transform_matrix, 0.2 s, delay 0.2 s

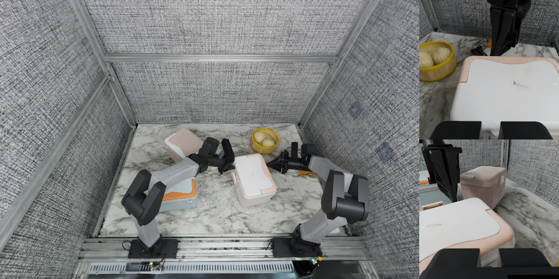R 342 -230 125, 31 92 -23, 95 -32 -2, 0. L 317 -50 145, 16 -88 -45, -98 -19 1, 0. Camera -121 66 900, 63 -1 -77, -1 -100 0
right matrix: 0.091 0.946 0.312 0.342 0.217 -0.324 0.921 -0.230 0.972 -0.016 -0.235 0.125; gripper: 0.000
left matrix: 0.099 -0.981 0.164 0.317 -0.442 -0.191 -0.877 -0.050 0.892 0.015 -0.452 0.145; gripper: 0.000

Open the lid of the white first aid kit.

right matrix: 0.097 0.946 0.308 0.341 0.215 -0.322 0.922 -0.227 0.972 -0.023 -0.235 0.125
left matrix: 0.101 -0.982 0.157 0.313 -0.444 -0.185 -0.876 -0.059 0.890 0.019 -0.455 0.146
